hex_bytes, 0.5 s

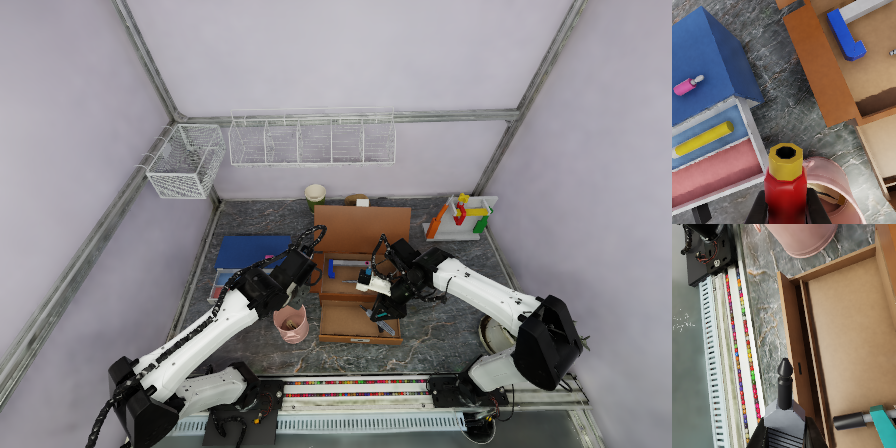R 100 744 282, -60 75 -29, 18 47 86, 20. L -128 695 346, -1 85 52, 89 24 -38, 20. Camera 888, -1 77 63, 100 1 0

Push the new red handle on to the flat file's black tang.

800800800800800800FFF8067FE7FD80580783CFFF
